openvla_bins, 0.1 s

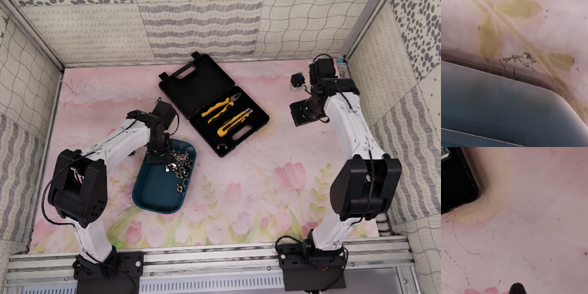R 251 -94 888, -8 15 99, 95 -28 12, 0. L -193 36 951, 0 39 92, -2 -92 39, 6. Camera 924, 0 -38 -92

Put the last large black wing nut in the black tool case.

128 128 128 128 128 128 0 128 124 117 128 128 128 5
